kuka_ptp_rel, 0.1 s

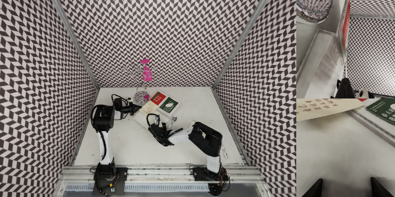R joints 58 112 53 11 41 32, 323 3 26, 81 7 -58, 14 -99 7, 65. L joints -1 129 64 41 72 -70, 456 138 68, 27 -96 -13, 10 -10 99, 0. Camera -108 61 881, 63 1 -78, 0 -100 -1

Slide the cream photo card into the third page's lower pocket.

L: PTP_REL {A1 -0.02, A2 -0.03, A3 0.04, A4 -0.28, A5 0.07, A6 0.08}
L: GRIP(0.0)
